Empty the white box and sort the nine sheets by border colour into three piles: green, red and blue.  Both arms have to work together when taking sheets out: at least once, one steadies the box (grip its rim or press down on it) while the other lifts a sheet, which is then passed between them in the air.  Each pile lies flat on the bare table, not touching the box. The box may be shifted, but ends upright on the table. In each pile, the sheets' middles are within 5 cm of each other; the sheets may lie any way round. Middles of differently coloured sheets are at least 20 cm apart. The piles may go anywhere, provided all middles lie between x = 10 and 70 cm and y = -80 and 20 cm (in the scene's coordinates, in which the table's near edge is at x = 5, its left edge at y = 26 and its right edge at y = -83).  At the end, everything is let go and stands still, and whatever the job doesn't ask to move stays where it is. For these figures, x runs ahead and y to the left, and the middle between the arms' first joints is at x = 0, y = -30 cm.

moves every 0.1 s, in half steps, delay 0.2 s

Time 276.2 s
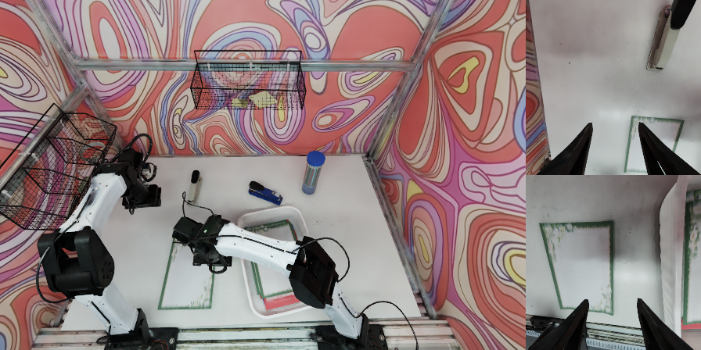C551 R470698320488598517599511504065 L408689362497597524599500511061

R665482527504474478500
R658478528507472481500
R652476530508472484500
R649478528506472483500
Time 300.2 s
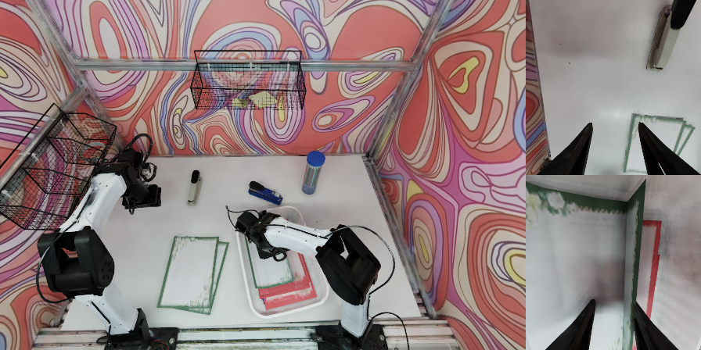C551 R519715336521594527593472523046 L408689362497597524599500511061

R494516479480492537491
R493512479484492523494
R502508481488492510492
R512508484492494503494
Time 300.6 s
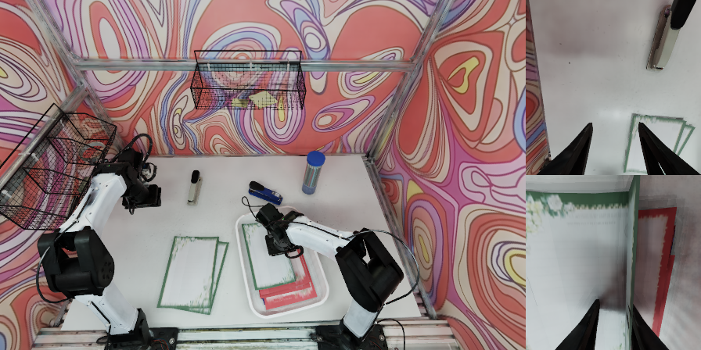C551 R521716336499598519597496523035 L408689362497597524599500511061

R517506484494496499482
R520502483494496499484
R518502482494496499476
R514500480492496498484
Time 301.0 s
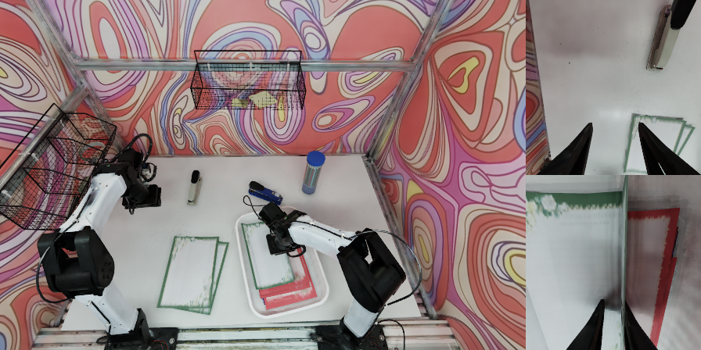C551 R521716337497598518597499525020 L408689362497597524599500511061

R511486481494496499500
R511472481495498497500
R511432483493498501500
R512394484494498504500
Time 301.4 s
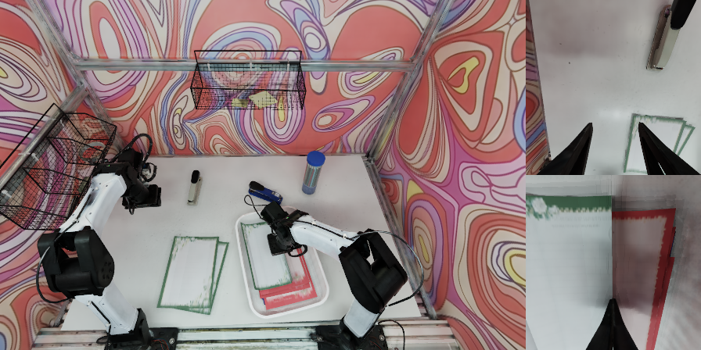C551 R521716336495598518597500525001 L408689362497597524599500511061

R510350489493498519500
R511324496495498533500
R515316492491498540500
R516322481486496542500
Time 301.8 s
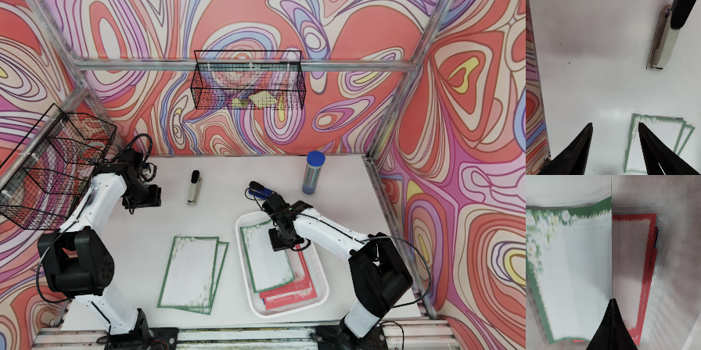C551 R522703336493599514597504525001 L408689362497597524599500511061

R510340469485492540500
R508354466485492540500
R503400462489490528500
R501438462491492518500
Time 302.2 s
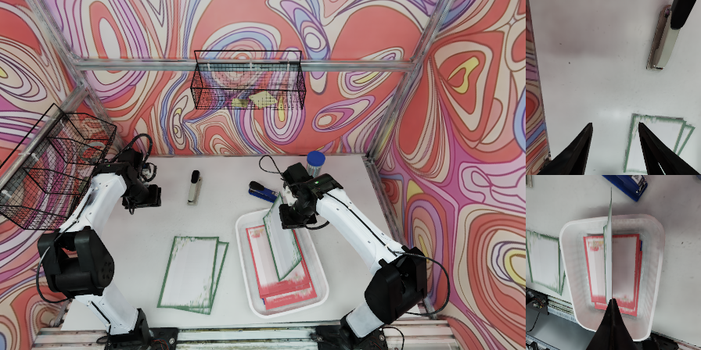C551 R525678340474596512595523522001 L408689362497597524599500511061

R500470464493492510500
R497474474496494507500
R497474483501496507500
R496474489504496506500
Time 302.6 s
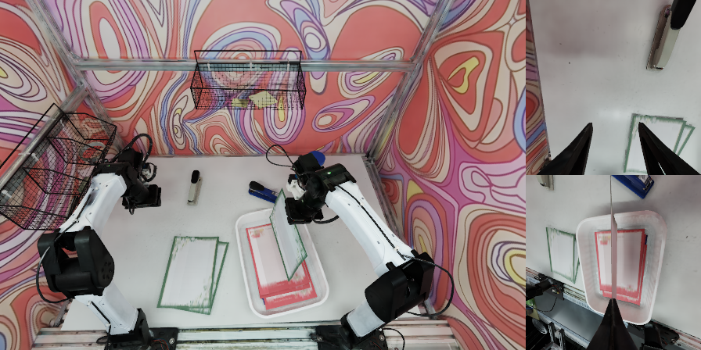C551 R526671337467594506593531521001 L408689362497597524599500511061

R497476492505498507500
R498478495506498505500
R500482496505500504500
R500490500
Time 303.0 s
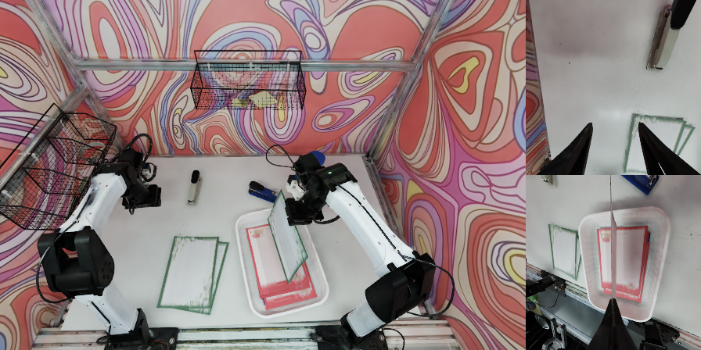C551 R525670336466594505592533522001 L408689362497597524599500511061

hold
hold
hold
hold
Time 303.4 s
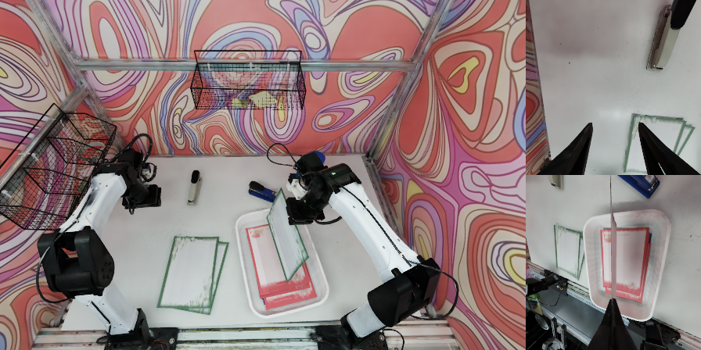C551 R525668335464593506591534523001 L408689362497597524599500511061

R468496493
R434490485500504500500
R387480476501510503500
R360480476499516502500
R347488481497524501500
R344498486496530500500
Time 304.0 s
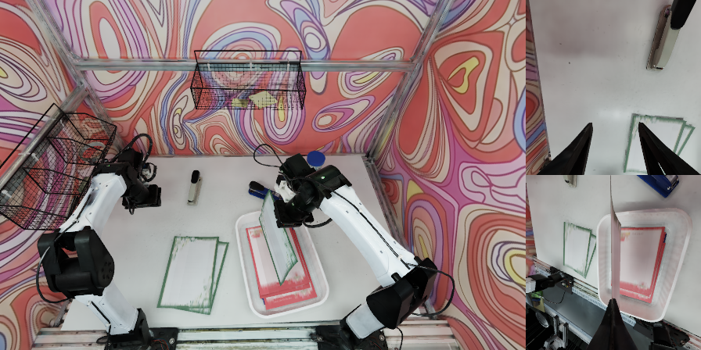C551 R513664330462592506590536527001 L408689362497597524599500511061

R346512487497532501500
R343522488497534501500
R343536488500534500500
R341544489502532501500
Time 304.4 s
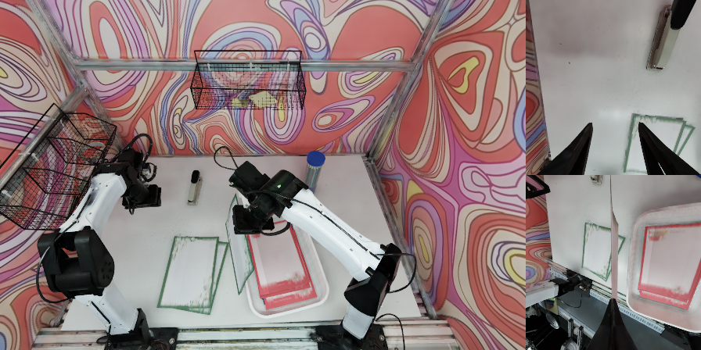C551 R487661324460591506590538522001 L408689362497597524599500511061

R342552487502532501500
R343552488502530501500
R343556488503530508500
R350564485504530511500
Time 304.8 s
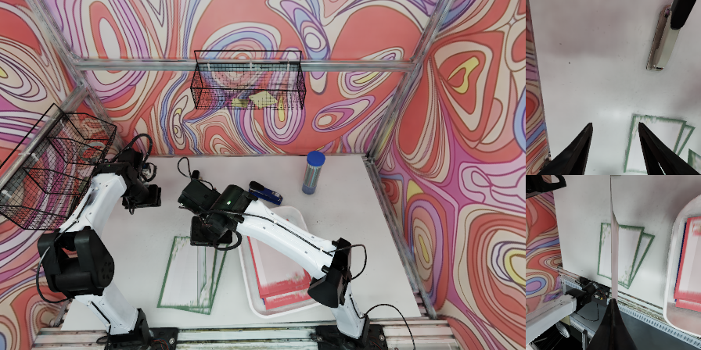C551 R460666318459591509591540514001 L408689362497597524599500511061

R401592488501526498500
R437612496499522488500
R510626507497518479500
R546622516501514480500
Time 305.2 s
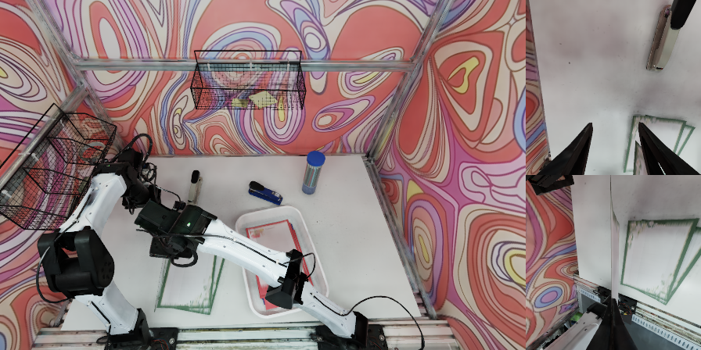C551 R437674313453588512588546508001 L408689362497597524599500511061

R577602520505510485500
R562540532515508505500
R546522538519506507500
R545538535519504498500
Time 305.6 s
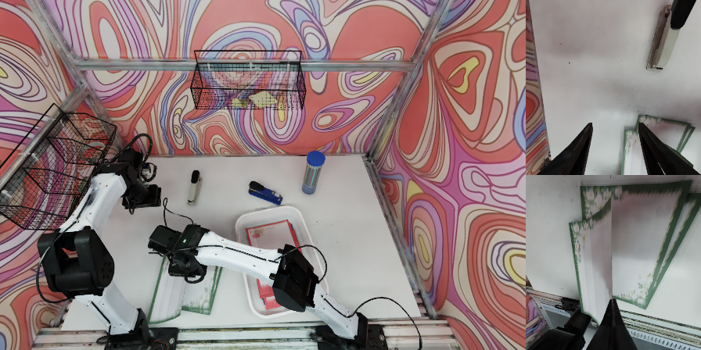C551 R450699310475597507597525501001 L408689362497597524599500511061

R543570530516502486500
R553596524514502476500
R548586521511502477500
R540574522512502479500
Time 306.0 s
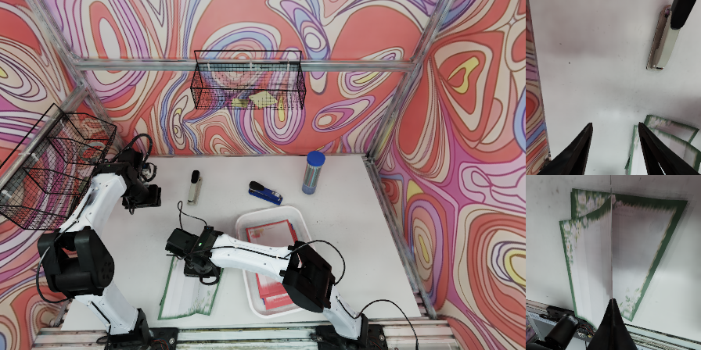C551 R458706312478597511597522501001 L408689362497597524599500511061

R525552521510502485500
R520542519508502488500
R514536516507502490500
R515536514507502490500
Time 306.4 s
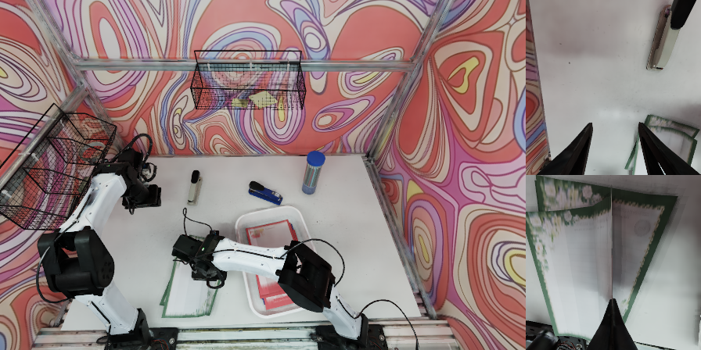C551 R462712312483598513599517502001 L408689362497597524599500511061

R516534512506502487500
R518534513506502487500
R515532510505502489500
R513522506504502493500
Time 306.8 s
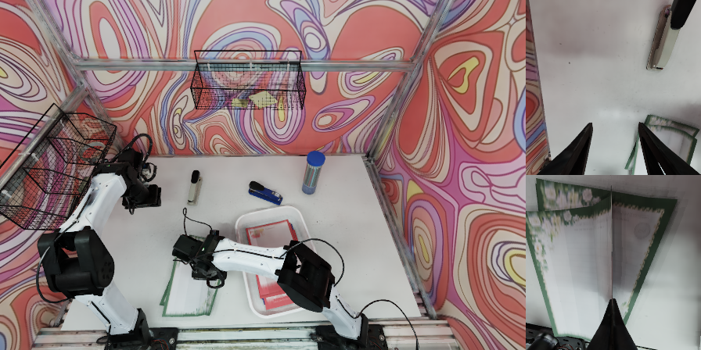C551 R463714313484598514599516502001 L408689362497597524599500511061

R506510505
hold
hold
hold
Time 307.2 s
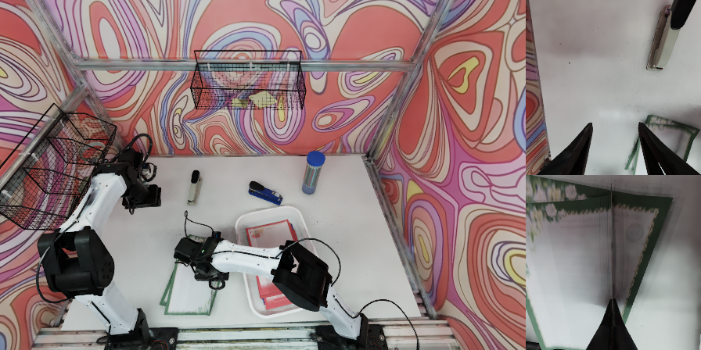C551 R465717314488598516599512502001 L408689362497597524599500511061

hold
hold
R501494498499500502523
R504490497499500502523
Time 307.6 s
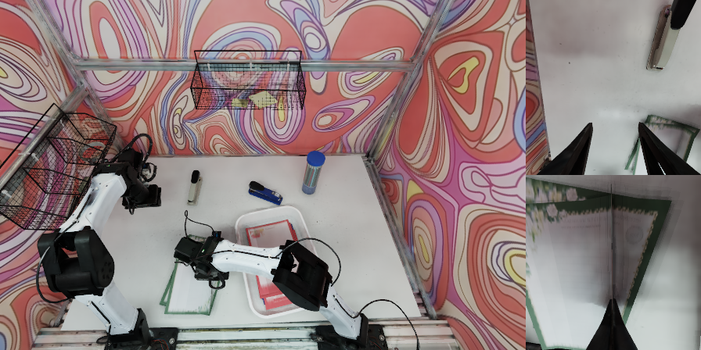C551 R464717315488598516599512502001 L408689362497597524599500511061

R507476499500500500540
R510462498499500502526
R510432498499500502528
R507402499499500502516
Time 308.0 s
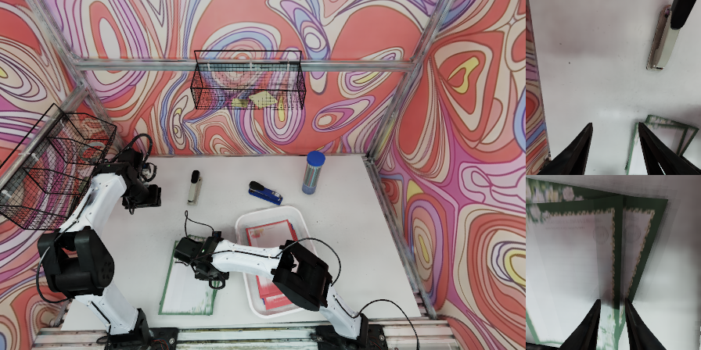C551 R465717315489598516599511502040 L408689362497597524599500511061

R520358505501496503512 L529502476501500498500
R539330508501494503505 L556504454500498496500
R597360516503488495500 L593504419501494494500
R643400521502482487500 L622492404506492492500
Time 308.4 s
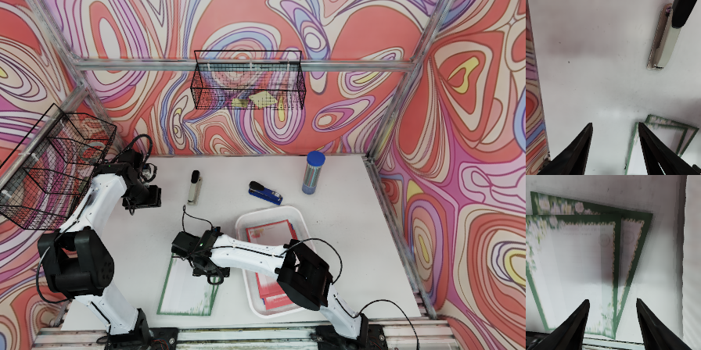C551 R465708316490598516599510502064 L409691361497597523599500511061

R675446525501478480500 L632488398512488490494
R677470529502474479500 L630490398512482490494
R668478530503470479500 L624498400509478491495
R660476529504468482500 L622502399507476490500
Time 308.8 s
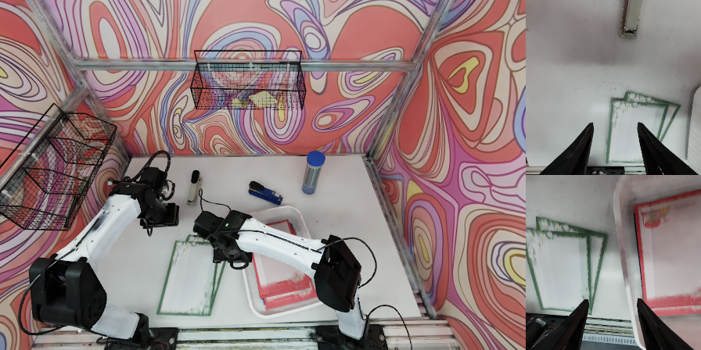C551 R486695321495599516600505506065 L430691344502597522600496509057

R651472529507466486500 L619506398505472489500
R649472528507466486500 L617506397505470489500
R615476520505470489500 L614504398507468490495
R580478514504474491500 L613506400507468490495
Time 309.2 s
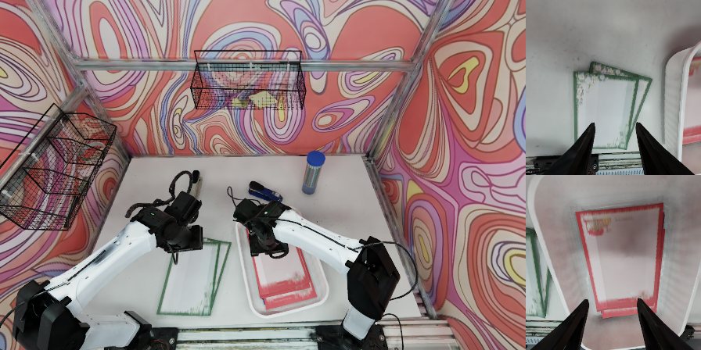C551 R513694327503599515599494516065 L453692326507597524599491510054

R538482503504480495500 L613506401507466490495
R516486494503484499500 L612508403506466492500
R506484492502490501500 L613508410506466492500
R504482493503494504500 L616500417508466488500
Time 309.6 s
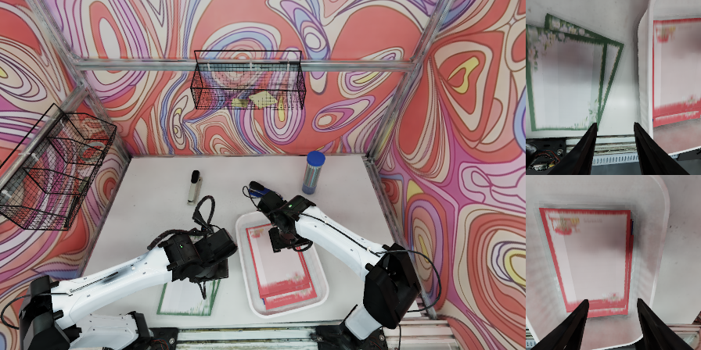C551 R526693330508598516596489525065 L474694306510596525598486513048

R502482492503496504500 L589496441508468488500
R502482492 L563494462509472491500
R501484494 L528494489507478495500
R502492496 L507494504508484497500
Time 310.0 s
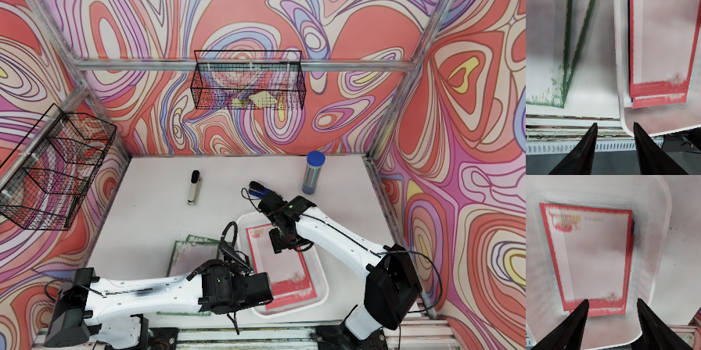C551 R526693330507598517595488527065 L493696290512596526596482520048

L498494508506490501500
L497494505506494501500
L497494505505496503500
L497496505505498503500
